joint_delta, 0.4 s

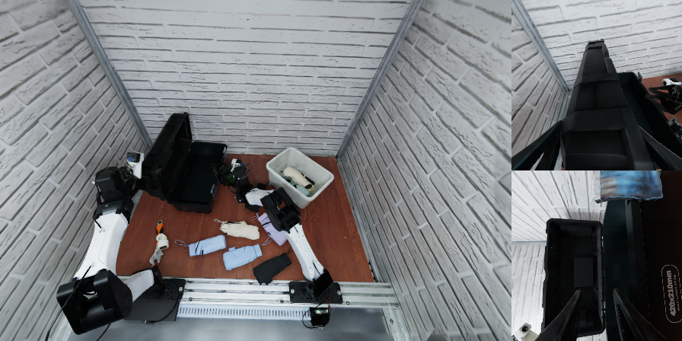R joints 37 144 97 45 -16 89, 516 144 135, 60 80 -4, -1 -4 -100, 44. L joints 21 64 51 -7 22 15, 373 370 291, 95 -6 -32, -11 -99 -12, 82. Camera -120 -50 915, 63 -1 -78, 2 -100 3

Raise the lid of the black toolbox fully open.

R500504489475496498501 L610579516528664386459
